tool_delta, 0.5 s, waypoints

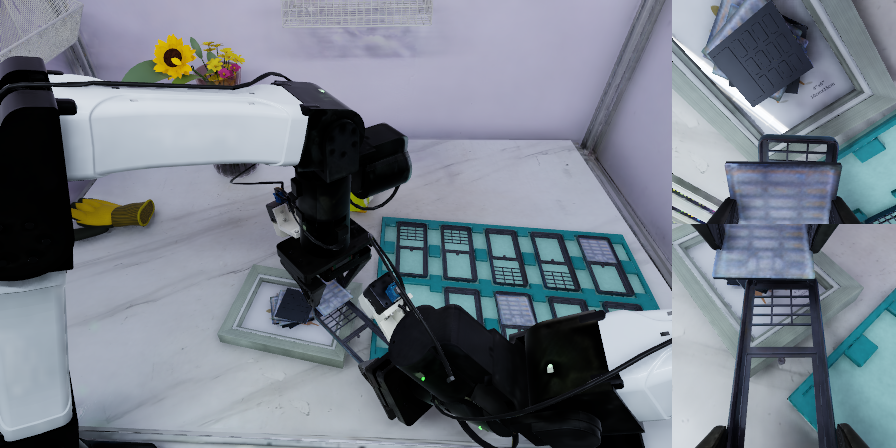R 50 486 277, -46 65 60, 78 -2 62, 54. L -23 448 355, -2 100 -2, 78 3 63, 47. Camera 558, -2 68 73, 100 2 0

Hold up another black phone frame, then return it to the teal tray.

R513494499503505500486 L500500500500500500497
